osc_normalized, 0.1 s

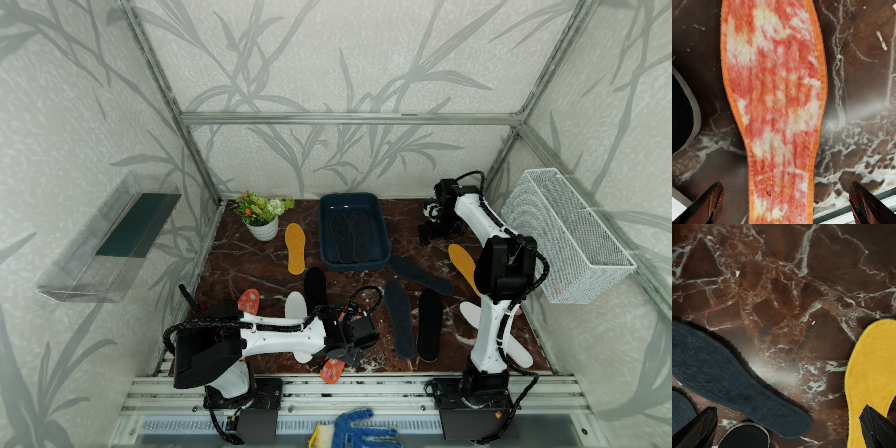R 439 -285 112, 10 -1 -99, 21 -98 3, 92. L 113 42 46, 22 -10 -97, -40 -92 0, 79. Camera -119 57 878, 64 0 -77, 0 -100 0

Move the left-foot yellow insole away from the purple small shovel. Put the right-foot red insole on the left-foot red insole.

[-0.011, -0.069, -0.023, -0.003, 0.027, 0.007, -0.99, 0.000, 0.000, 0.000, 0.000, 0.000, 0.000, -0.71]
